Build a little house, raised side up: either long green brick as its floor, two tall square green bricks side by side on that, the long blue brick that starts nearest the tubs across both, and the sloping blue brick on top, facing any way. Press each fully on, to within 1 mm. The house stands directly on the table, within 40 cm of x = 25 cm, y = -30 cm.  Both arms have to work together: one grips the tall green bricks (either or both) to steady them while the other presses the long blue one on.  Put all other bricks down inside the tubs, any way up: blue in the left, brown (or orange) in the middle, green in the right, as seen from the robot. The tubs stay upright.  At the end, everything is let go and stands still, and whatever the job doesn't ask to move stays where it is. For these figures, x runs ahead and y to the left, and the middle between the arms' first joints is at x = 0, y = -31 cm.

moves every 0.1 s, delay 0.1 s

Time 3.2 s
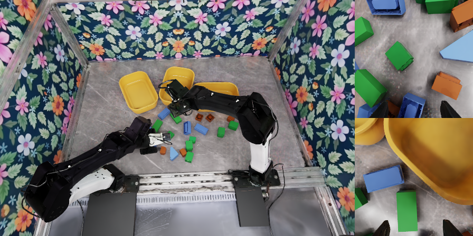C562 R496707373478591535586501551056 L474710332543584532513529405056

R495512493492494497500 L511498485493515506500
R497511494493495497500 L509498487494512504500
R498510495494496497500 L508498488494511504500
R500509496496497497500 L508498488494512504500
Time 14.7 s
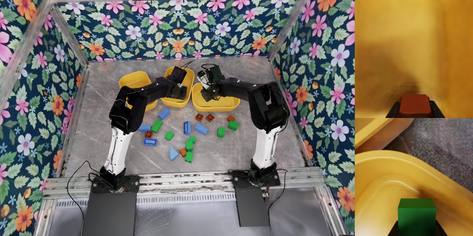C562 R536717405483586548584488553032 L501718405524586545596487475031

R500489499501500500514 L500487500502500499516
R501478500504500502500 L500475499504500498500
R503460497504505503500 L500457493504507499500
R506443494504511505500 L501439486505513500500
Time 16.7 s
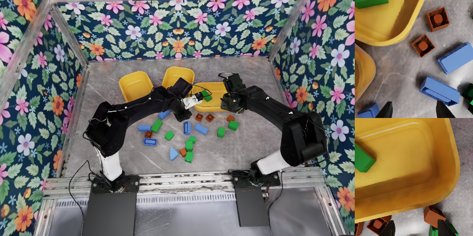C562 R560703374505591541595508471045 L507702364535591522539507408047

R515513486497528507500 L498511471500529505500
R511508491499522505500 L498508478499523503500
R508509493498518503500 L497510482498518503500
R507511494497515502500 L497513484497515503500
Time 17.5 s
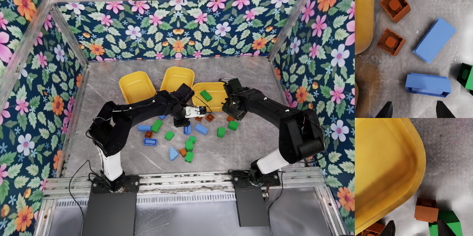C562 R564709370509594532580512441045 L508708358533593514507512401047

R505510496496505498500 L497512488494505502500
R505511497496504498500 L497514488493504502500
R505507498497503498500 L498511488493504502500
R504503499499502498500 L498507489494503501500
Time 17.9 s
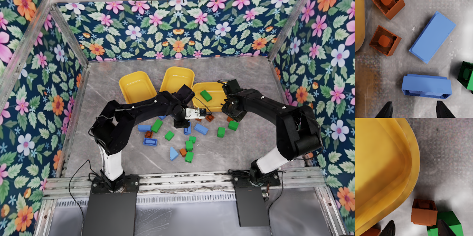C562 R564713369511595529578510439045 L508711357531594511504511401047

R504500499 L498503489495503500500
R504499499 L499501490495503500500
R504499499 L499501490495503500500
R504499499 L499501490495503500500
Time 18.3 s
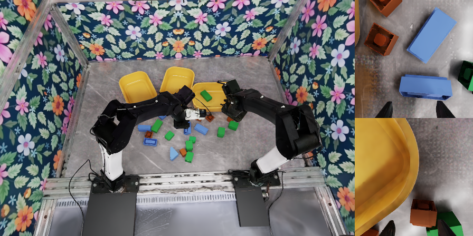C562 R564713369511595528578509439045 L507712357531595510504510401047

R504499499 L499500491496502500500
R503500499 L499500494
R502500499 L500500497
hold
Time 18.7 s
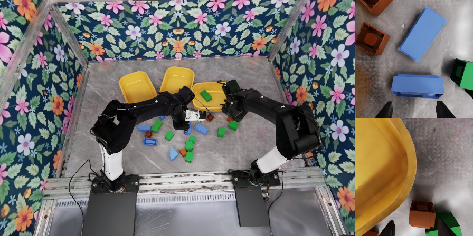C562 R565713369512595528578509438045 L507712355531595507502506400047

hold
hold
hold
R503506498498502500500 L500499501501500500540
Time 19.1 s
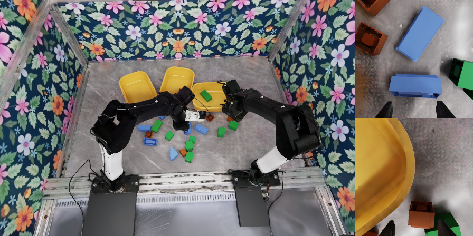C562 R565713369513595528577508437045 L507712354531595505502505400047

R505511498496503499500 L500499501501500500540
R505516498495504499500 L500505501500500500522
R504519498494503499500 L499512501499500501500
R502513499496502499500 L499511501
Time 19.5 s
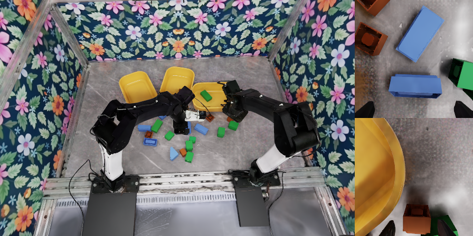C562 R567715369514596526576506435045 L507712354531595505501505400087

R500510501497501499500 L499515501498500502500
R499508503498501500500 L499514501498500502500
R499508503498501500500 L500514502
R499506504 L501510502499500501500
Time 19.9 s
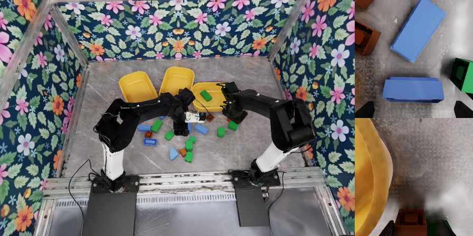C562 R568720368516597520575501433045 L507716354528596503501502400087

R498502505 L502508503
R498500506 L502507503499501500500
R498500506 L503508503
R498500506 L503508503499501501500
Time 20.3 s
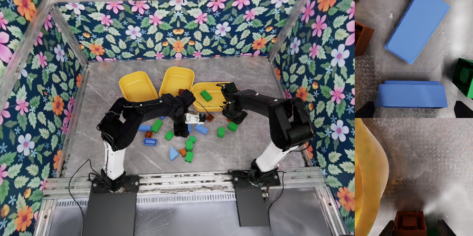C562 R568721367517597519574500433045 L507719353527596501500501400087

R497500506 L502505503
R497499505 L502502503
R497498505 L500501502
R498498504
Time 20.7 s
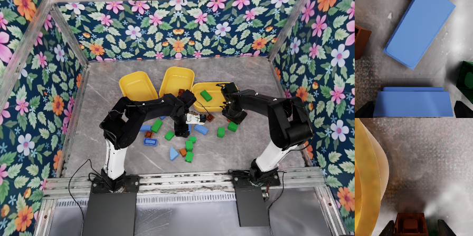C562 R568721368517597519574500433045 L507721354526597500500500400087

R498499503
R499499501
R499500501
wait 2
R499500500499500500460 L500500501500499500460
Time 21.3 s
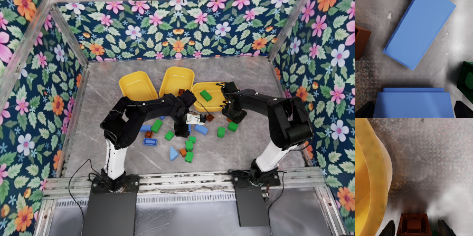C562 R568721369517597520574501433045 L507721354526597500499500400087

R499500500499500500460 L500500500500499500460
R499500499499500500471 L500500500500500500460
R500501496499500500472 L500500500500500500460
R500501496499500500472 L500500500500500500460
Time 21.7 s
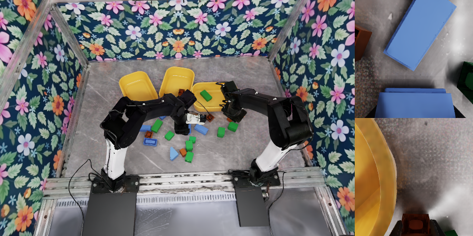C562 R567720370516597520574501433029 L507721354526597500499500400063

R501501496 L500500500500500500460
R501487497504498501490 L500486500502499497490
R500472497509497502490 L499473501505498495490
R498451498511490500490 L494453506505492493490
R497435500511483498490 L489436511505485492490
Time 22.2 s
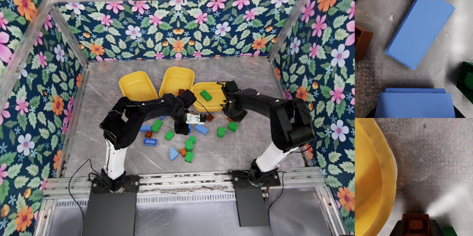C562 R567719369516596522574503433029 L507720354526596500499501400063

R490441505508480495490 L479442520503481492490
R481449510506479493490 L472455527501480494490
R476459512504479492490 L468469530499481495490
R485473507502485492490 L478480518499487497490
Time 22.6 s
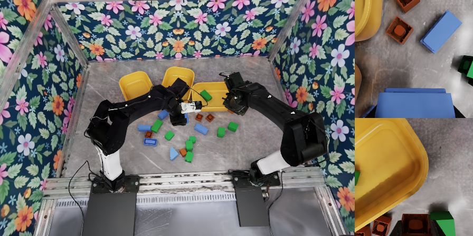C562 R563699372510593536584511448029 L502704361533594510517505402063

R483484512502486492490 L480482518500488496490
R477493516502486491490 L479482522501487495490
R467494523504483491490 L474481529501484494490
R476492519505487493490 L479482525502487494490
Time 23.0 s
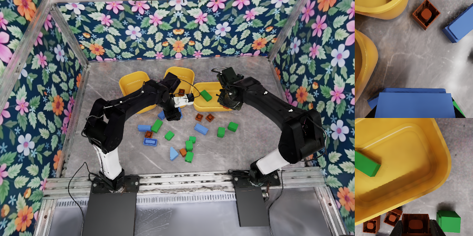C562 R555695375510592538592507461029 L494704367532594512530502405063

R476491522507487494490 L480482524502487494490
R473491526508486494490 L481484525502487494490
R465492530509484494490 L479484529503485493490
R459494532510482493490 L473485536503482493490
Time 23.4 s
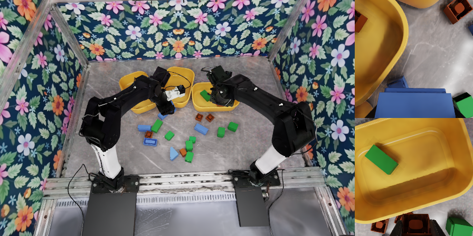C562 R546695379509591541596502474029 L486702375533593516543501410063

R460493533510481493490 L473487537503482493490
R463492532510482494490 L477489534503483493490
R463491533511481494490 L477492535502483493490
R461491533511480493490 L476494535501482494490
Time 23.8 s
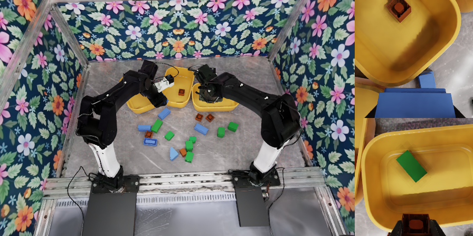C562 R536696385506589545599498490029 L477700383533591523557500418063

R464490530511482494490 L479494532501483494490
R462491531511480494490 L478493533502482494490
R461490531511479494490 L476492534502481493490
R466490529510482495490 L480493531502483494490
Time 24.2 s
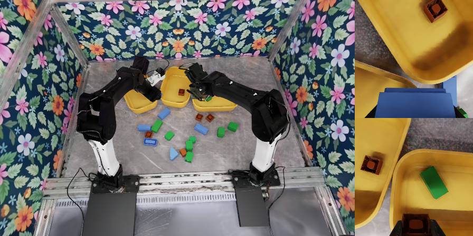C562 R524697393501586551599492510029 L468700393532590528572496431063

R463490529511480494490 L477493533502481494490
R460490529511478494490 L476492534502480494490
R466490525510482495490 L481492529503483495490
R463490526511480495490 L477492531503481494490
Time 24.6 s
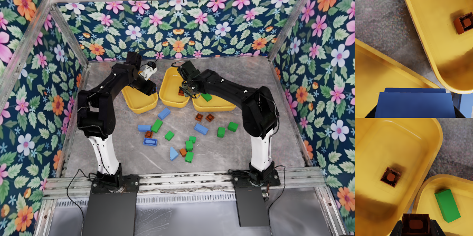C562 R514697399496583555595486528029 L460699401530589534583493445063

R460491526511477494490 L475493533502478494490
R455490530512474494490 L471493538502475494490
R451491530512472494490 L468494540503473494490
R453493527511471494490 L468496537502472494490
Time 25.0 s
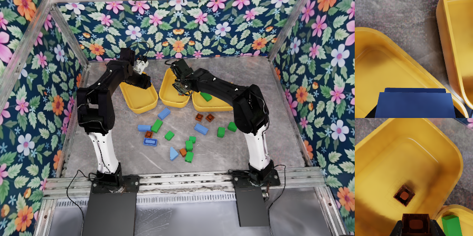C562 R504698406491580559586477545029 L453699410528588539592487462063

R454494526512470494490 L469498536502471494490
R457498523512469494490 L471502534503471495490
R459502522512469494490 L472506531503471495490
R465507517512469494490 L478512525503470495490
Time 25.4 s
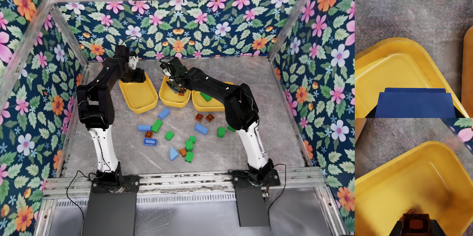C562 R494701412481578559569468565030 L445701418523587544597481487063

R471510514512469495490 L482515521503470495490
R478511511513469495490 L487517517504470495490
R484514509512471495490 L490521511503471496490
R489512507510477497490 L492518508502477497490
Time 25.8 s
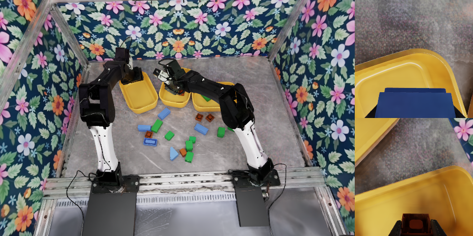C562 R487706413470576557546459579031 L441706422515586549596476513063

R491510508508484498490 L494515507502483499490
R491508508506488500490 L496511507502488500490
R491507507505490501490 L496511505502491501490
R492507505504492501490 L497511504501493501490
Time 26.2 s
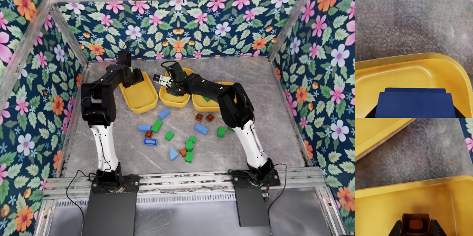C562 R486711414465576555532454583031 L440711423510586550592473527063

R494507505504495502490 L497512502501495502490
R495507505503497502490 L498511502501496502490
R495509505502497502490 L498511502501497502490
R496510505502498501490 L498512502500498502490
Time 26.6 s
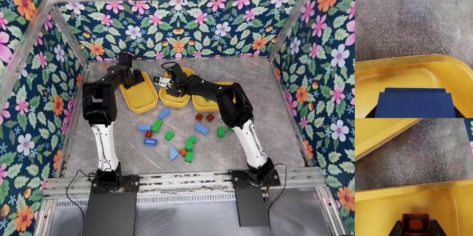C562 R486713414464576554528453584031 L440714423509586550591472531063

R496506505502498502490 L498510501500498503490
R495501505503498502490 L498506501501498503490
R495498506503498503490 L498502502502498502490
R495497506503498503490 L498500502502498502490
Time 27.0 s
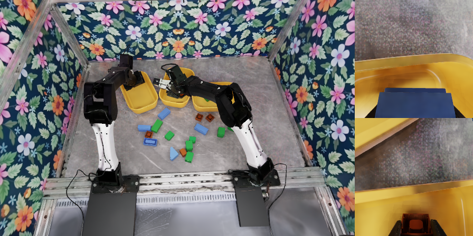C562 R486716413465577553528454584031 L440716423509587548591473531063

R495497506503498503490 L498500502502498502490
R495497506503498503490 L498500502502498502490
R496498505503499503490 L498501501502498502490
R497498504502499502490
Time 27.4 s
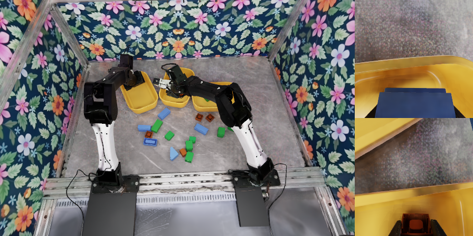C562 R485716414463576554527453584031 L440717424508587549591473532063

R498500502
L499497502
R500502499 L499496502
L500497501
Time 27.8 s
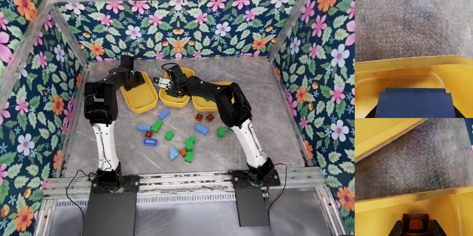C562 R484715415461574555527453584031 L439717424506586550591474533063

L500497500
L500497500
R501500499500500500518 L500497500500501500515
R501500499500500500518 L500497500500501500515
R501488499501500501517 L500484499502501500514
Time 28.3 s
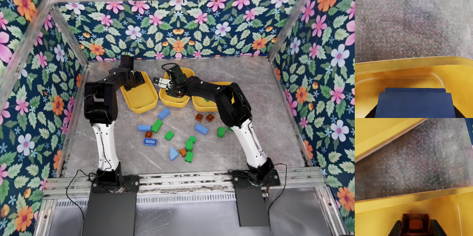C562 R485715415461574555527453584039 L439717424506586550591474533070

R501474500503500502500 L500471498505500499500
R501453499503502504500 L503457486505508502500
R502433498502503507500 L505447475505516504500
R508422493502504508500 L507452465504522506500
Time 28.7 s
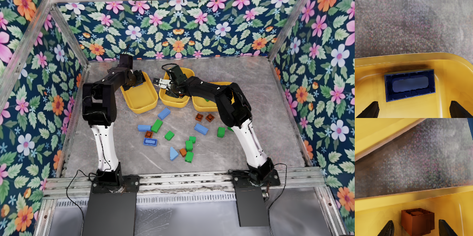C562 R485715414462575554527453584048 L439711422506585552592474530077

R506427496503504509500 L506470472502518505500
R509429493503504509500 L507485468499518505500
R511443490501504507500 L508494469498517505500
R519458481498504506500 L509494459497520505500
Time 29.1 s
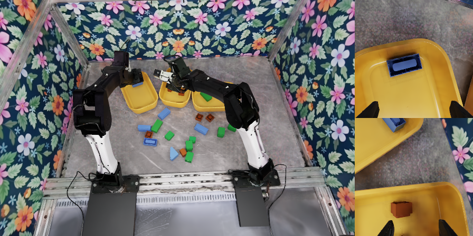C562 R487699414459571557532453582048 L440700414510583555597479515077

R526465475497505506500 L511486456500523506500
R525471476498504506500 L511484463501521504500
R527473476499505508500 L512485464501522505500
R528475474500505509500 L512489463501522505500
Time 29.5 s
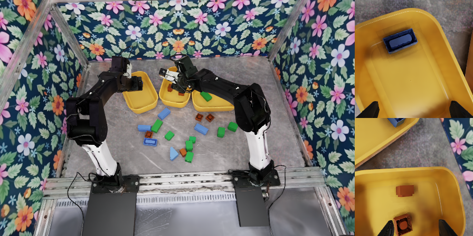C562 R493695408459573555536457583048 L442698403513584552599484500077

R526478476501505509500 L512494463500521505500
R525475477502505511500 L512492460500522505500
R524474478504505512500 L512490461500524505500
R521476481503504511500 L511492465500521504500
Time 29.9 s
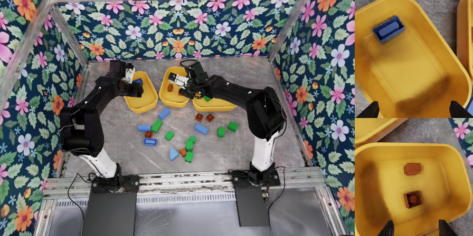C562 R505696398459574554542463583048 L444694392518585550598491480077

R522477481503505511500 L511493463499523505500
R522478480503505512500 L512494460499524506500
R519481482503504511500 L510497464498521505500
R520481481502505511500 L511496462498523505500
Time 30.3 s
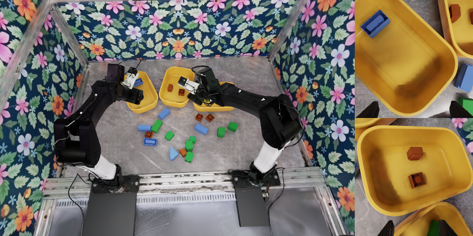C562 R514696390457572554548467581048 L446691383522585548592498462077

R521480481503505512500 L510496460499525505500
R517482484502504510500 L509499465498520504500
R519483482502504510500 L510499463498522504500
R519484482502505511500 L511500461498525505500
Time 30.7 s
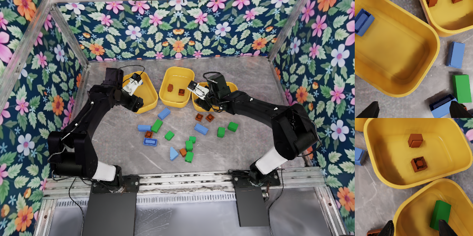C562 R522695384455570555553471579048 L448688374525586545584504445077

R525490475501505511500 L512506456498528506500
R526491475500506512500 L512511455498530507500
R522493479501506512500 L510519461498530507500
R519498481500505512500 L509525467498531507500
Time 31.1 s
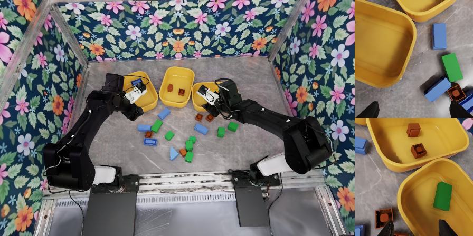C562 R532696376454568557560477577048 L450689364527588539568511428077

R515504484500505512500 L508529475498531507500
R512508486500505512500 L508530480499531507500
R507509491501505512500 L507529487500531507500
R504509495501505512500 L507531491500531506500
